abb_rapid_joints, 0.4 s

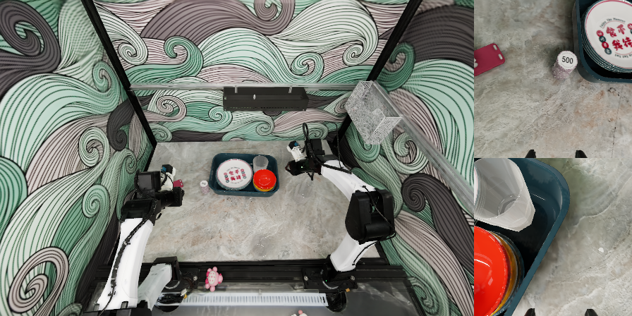R joints 7 102 78 -32 -16 -12, 442 -204 143, 51 33 -80, 42 -90 -10, 34. L joints 5 53 54 -51 13 0, 260 284 214, 64 -19 -74, -8 -98 18, 29. Camera -125 53 884, 65 0 -76, 0 -100 0
T_ROB_R: MoveAbsJ [6.5,101.6,77.8,-32.4,-15.7,-12.0], vmax, fine, tool0;
T_ROB_R: g_MoveTo 34.0;
T_ROB_L: MoveAbsJ [4.9,53.4,54.0,-50.6,12.7,0.1], vmax, fine, tool0;
T_ROB_L: g_MoveTo 28.8;

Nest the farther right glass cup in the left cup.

T_ROB_R: MoveAbsJ [-1.7,92.2,67.8,-31.6,-25.0,-22.0], vmax, fine, tool0;
T_ROB_R: g_MoveTo 34.2;
T_ROB_L: g_MoveTo 29.6;
